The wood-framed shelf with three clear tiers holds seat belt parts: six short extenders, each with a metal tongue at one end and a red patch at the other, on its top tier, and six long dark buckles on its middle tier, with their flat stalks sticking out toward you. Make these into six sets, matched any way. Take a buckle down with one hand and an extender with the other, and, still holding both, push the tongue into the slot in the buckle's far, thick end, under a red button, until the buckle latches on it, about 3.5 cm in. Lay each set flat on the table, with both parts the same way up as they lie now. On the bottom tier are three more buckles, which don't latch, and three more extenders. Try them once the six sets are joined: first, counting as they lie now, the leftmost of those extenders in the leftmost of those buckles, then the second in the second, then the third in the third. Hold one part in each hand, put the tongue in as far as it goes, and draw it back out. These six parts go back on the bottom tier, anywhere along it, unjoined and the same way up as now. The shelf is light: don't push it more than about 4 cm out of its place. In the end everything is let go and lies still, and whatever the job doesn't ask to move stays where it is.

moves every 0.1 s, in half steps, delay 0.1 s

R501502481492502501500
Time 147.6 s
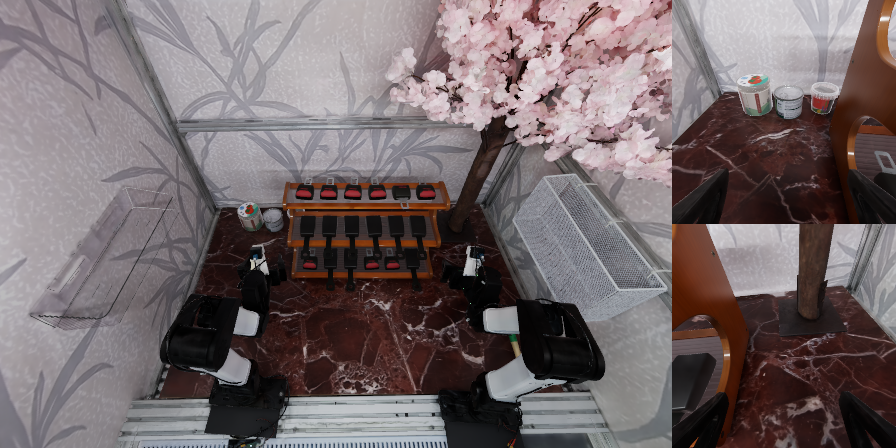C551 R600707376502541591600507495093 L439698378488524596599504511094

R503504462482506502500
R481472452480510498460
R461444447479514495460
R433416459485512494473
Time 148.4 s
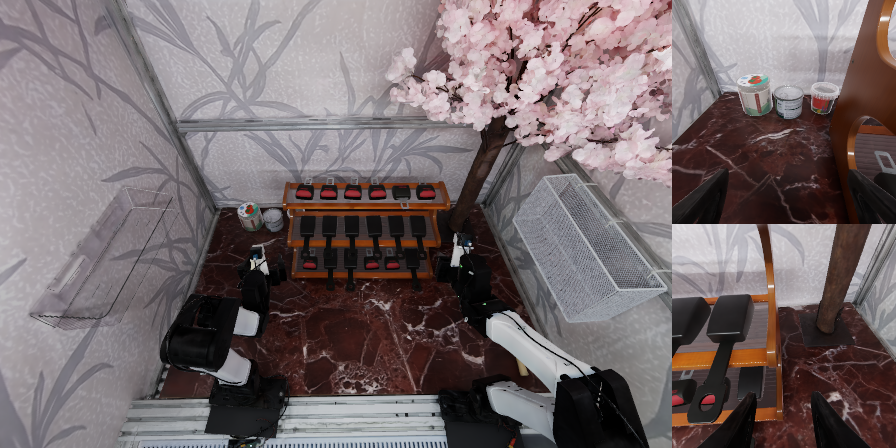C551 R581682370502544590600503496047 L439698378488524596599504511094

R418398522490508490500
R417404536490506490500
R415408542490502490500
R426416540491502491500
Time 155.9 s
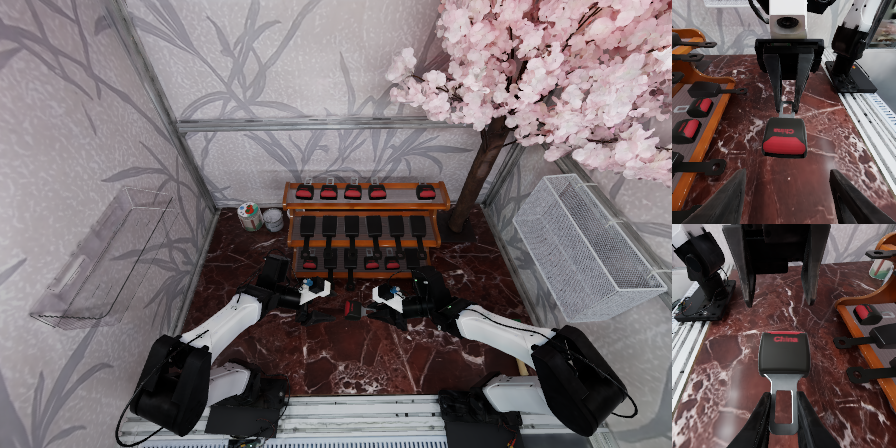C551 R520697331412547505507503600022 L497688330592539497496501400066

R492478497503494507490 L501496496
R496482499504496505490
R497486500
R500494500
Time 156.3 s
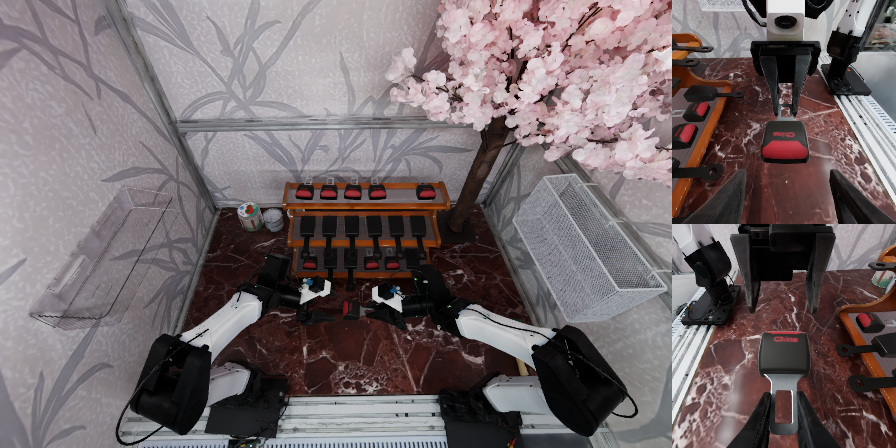C551 R519695331410544503505502600022 L498687330592538495494500400066

hold
hold
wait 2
L504498505503500507500
L510496507503502512500
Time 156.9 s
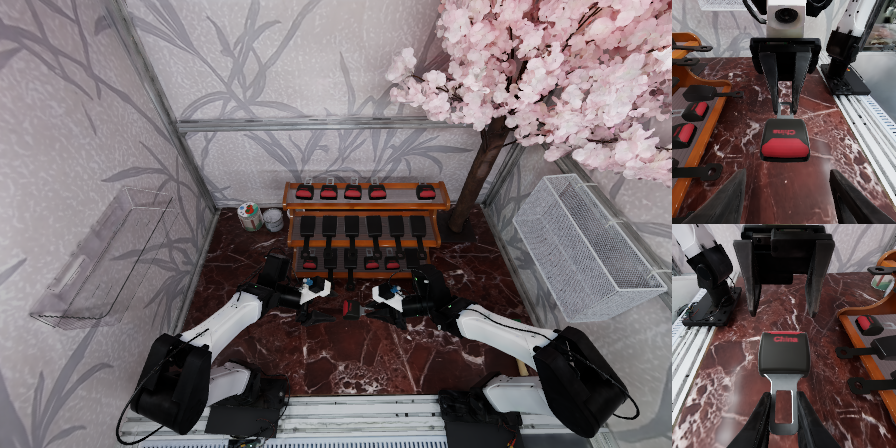C551 R519694331410544503504502600022 L498687330592538494494500400066

L533498516507498507500
L548508522510494503500
L554522517506492502500
L552532513503490502500
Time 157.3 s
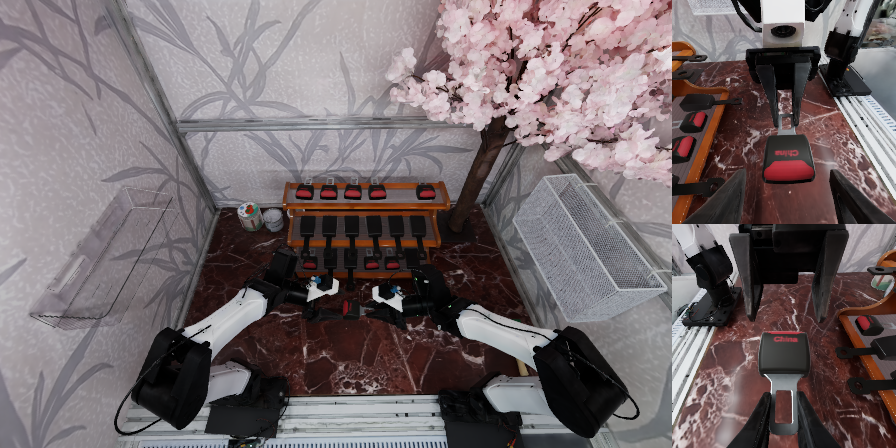C551 R519694331410544503504502600022 L503686330592539492490503401066

L538534503499492504500
L524532495496494505500
L510522500498494503500
L502518504498494503500
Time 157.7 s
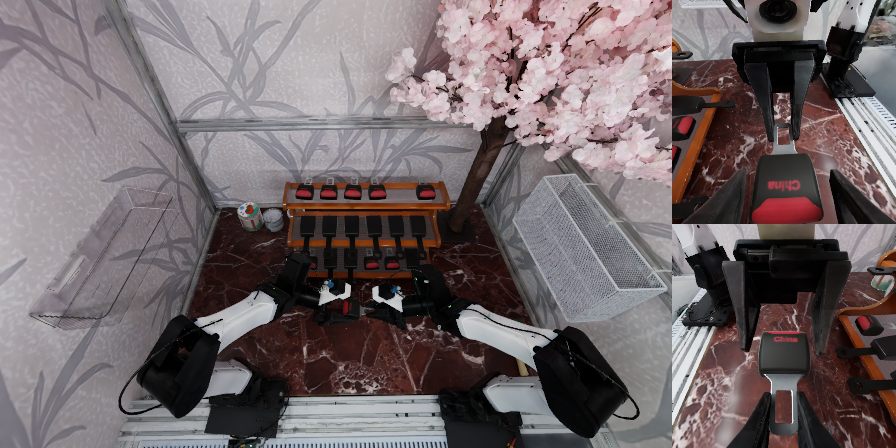C551 R519694331410544503504502600022 L510689329591540490489501401066

L498516506500492503500
L499516504500494503500
L498514503500494503500
L498514503500494503500
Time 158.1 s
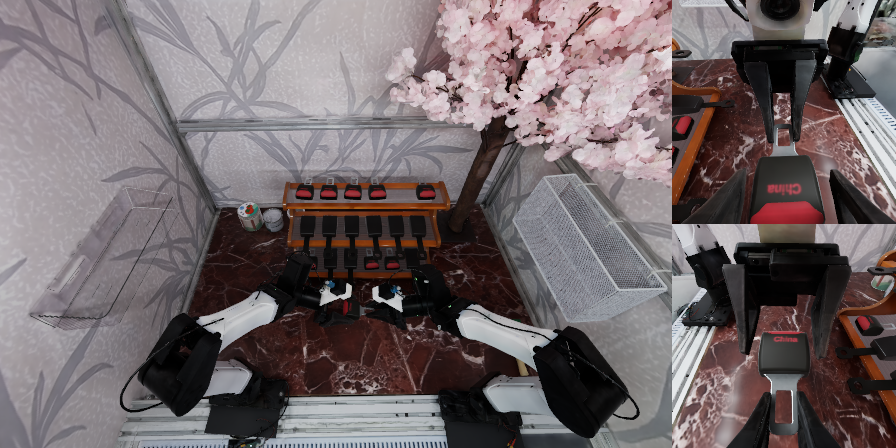C551 R519694331410544503504502600022 L510690329591540491490501401066

L498512503500494503500
L499508502
L500502503
hold
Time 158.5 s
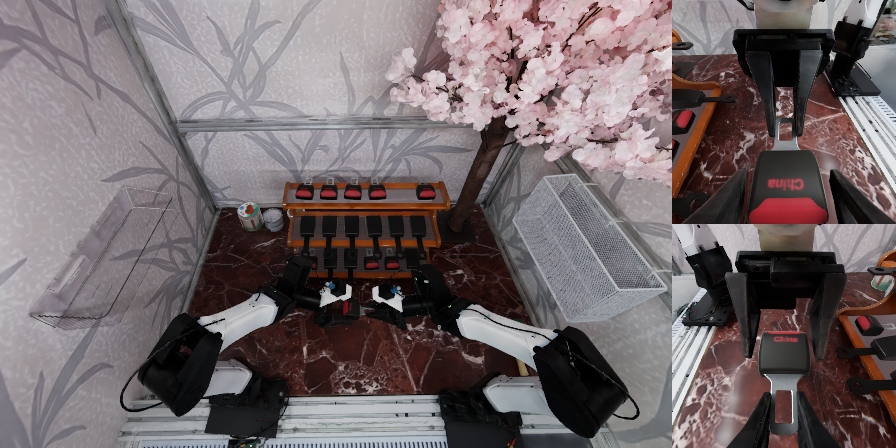C551 R519694331410544503504502600022 L510691329591541493492500400066

hold
hold
hold
hold
L500498497500502500460
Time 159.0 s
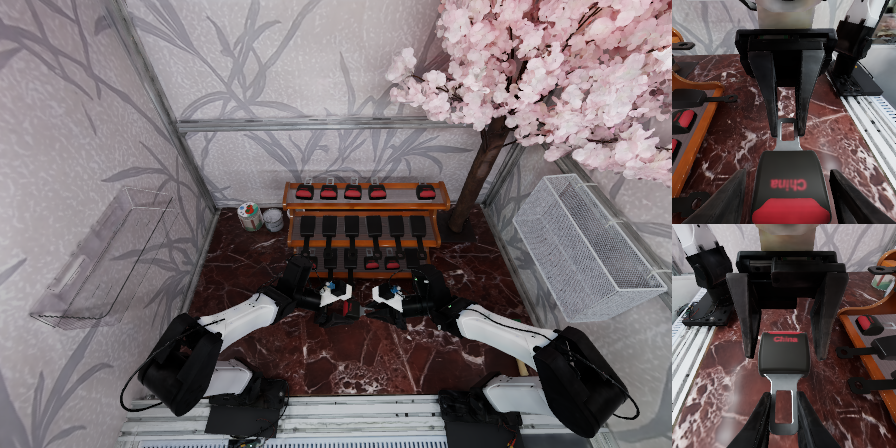C551 R519694331410544503504502600022 L510691329591541494493501400066

L500498497500502500460
L500498500500500500460
L500498500500500500460
L500498500500500500460
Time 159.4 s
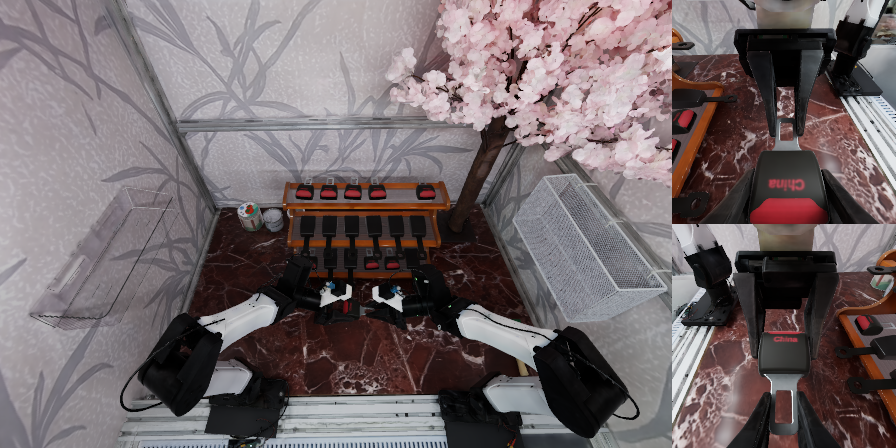C551 R519694331410544503504502600022 L510692329591541493492501400051

R500500500500500500526
R500500500500500500526
R500500500500500500521
R501504498
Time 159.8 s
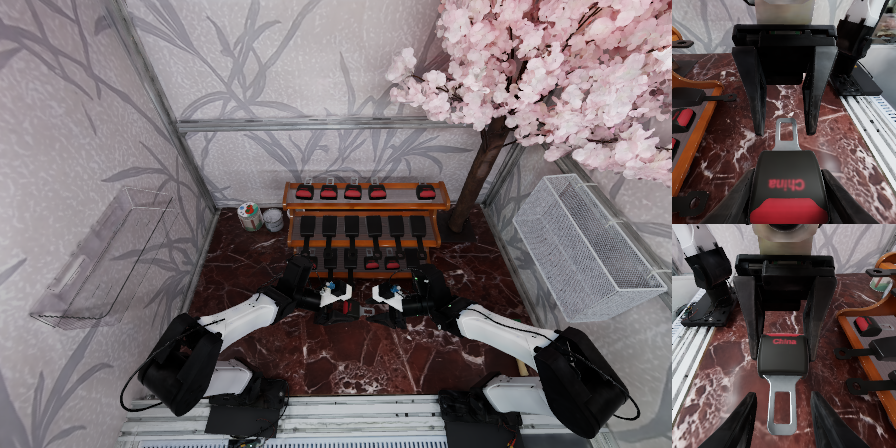C551 R519693331410543504504501600046 L510692329591541493493500400051

R501506498 L500496500
R501506498 L502496501
R523502492494500498500 L475498487498506499490
R542500486491500496500 L450502474494512498490
R568486512492524497516 L417500472493510493490
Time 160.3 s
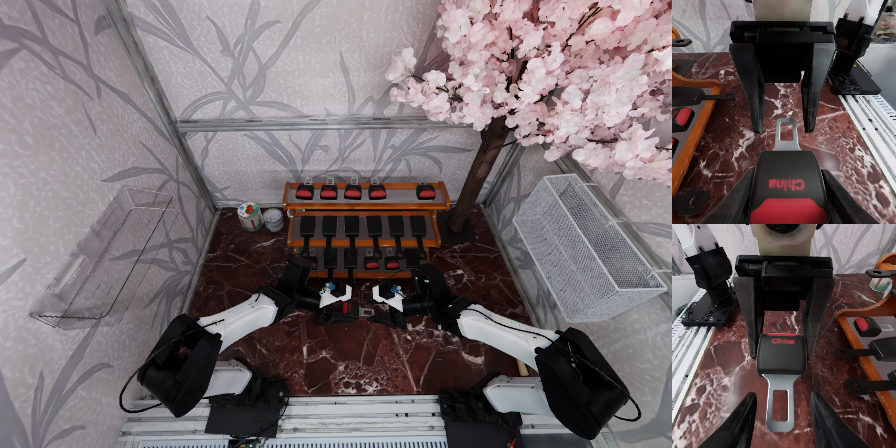C551 R520693331410544504505501600046 L508692329590542493492500400051

R582478540494548498516 L397498472491508486490
R588476563494572501508 L412500488495502489490
R590484580492588501500 L438502500499500492490
R591490586490596503500 L474496496500504493490
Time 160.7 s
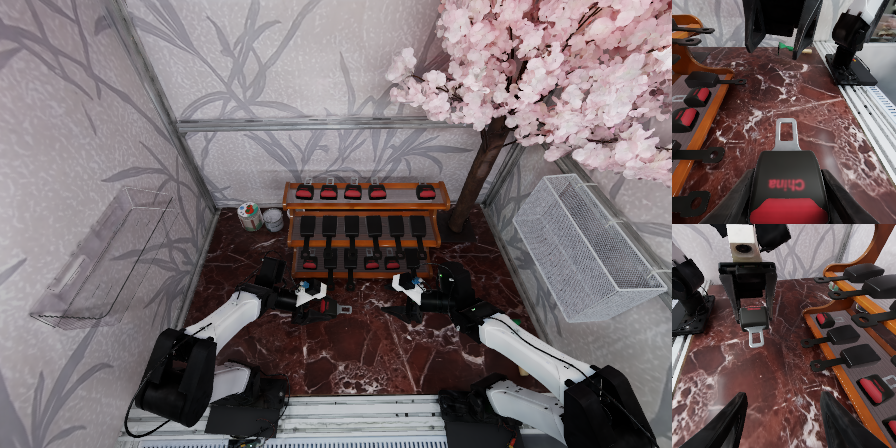C551 R532685338413541527528497596062 L493693331591541497497500400051

R595490591492602504500 L492490494500506493490
R599488589494602505500 L499488494499506492490
R604486588496604505500 L501486496497504490490
R606482589500604507500 L501486498497504490490
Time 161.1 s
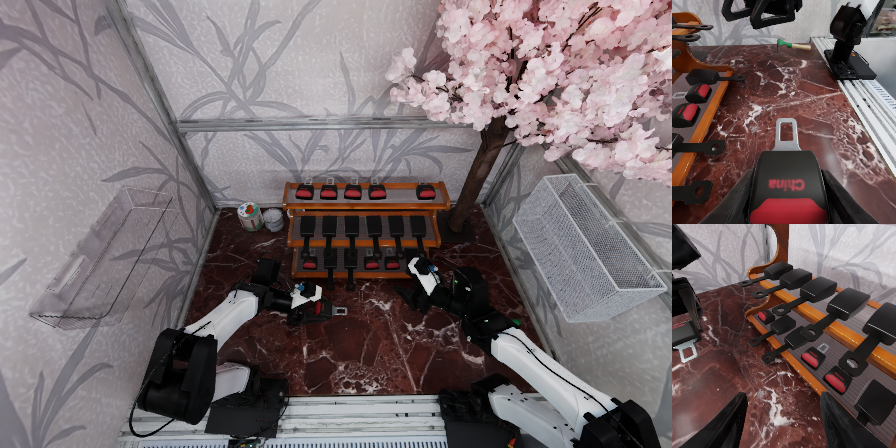C551 R545681350433540562567498574062 L491694330591541497496502400051

R606474589504604508500 L501486498494504491490
R598466600510602510500 L503488500496502492490
R592460616515600511500 L501494498496502495490
R576470619513588509500 L501496498
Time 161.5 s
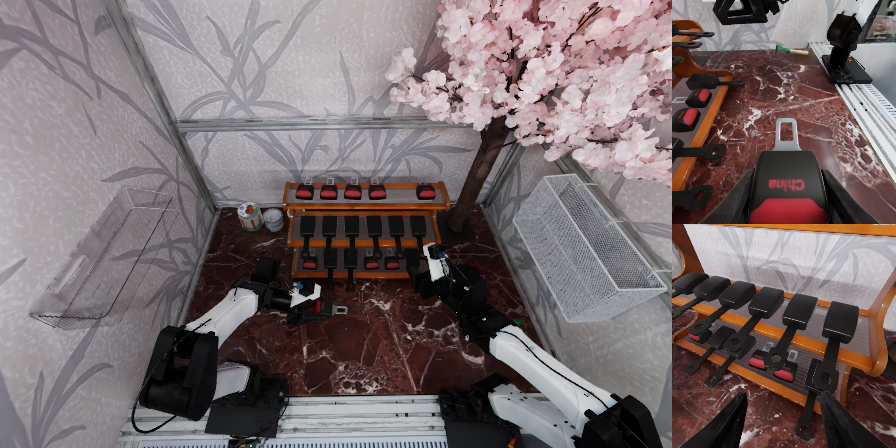C551 R558679362467540586593499536062 L491692330592538495494501400051

R563480615511576508500 L501500498
R538492584508550506500
R518502557503530502500
R512500528503518502500
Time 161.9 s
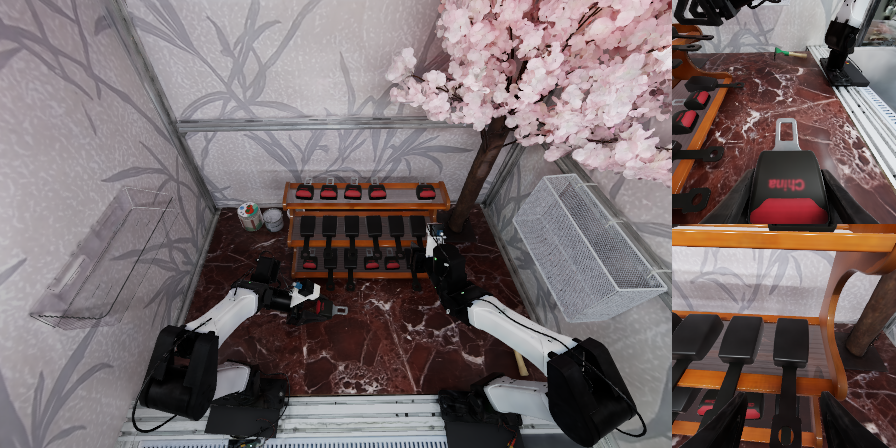C551 R565679377495539592600499506062 L491692330593537495494500400051

R510496517505512504500
R509494509505510504500
R507496507505508504500
R507496507503508502500
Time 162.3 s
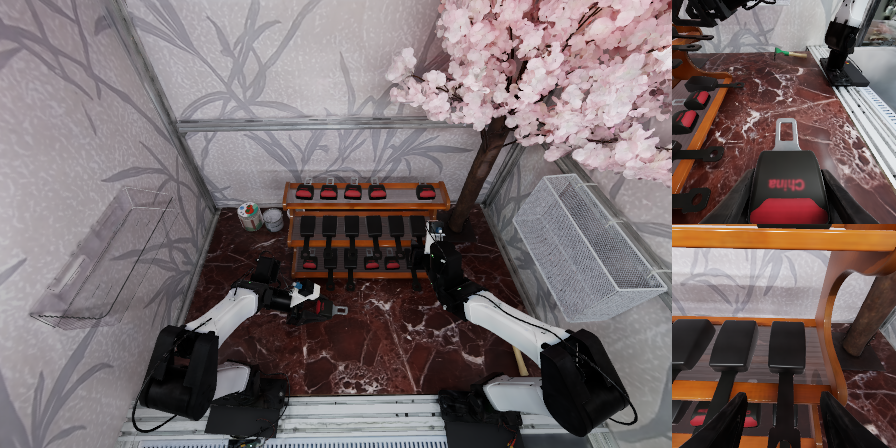C551 R565679379497539592600499503062 L491692330593537495494500400051

R507498507503508502500
R505498506503506502500
R504498505
R500498503
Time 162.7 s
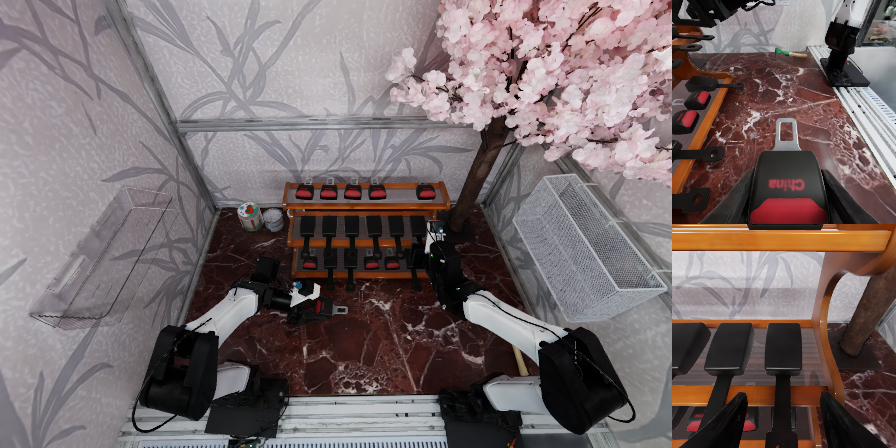C551 R566679380499538592600500501062 L491692330593537495494500400051

hold
hold
hold
hold
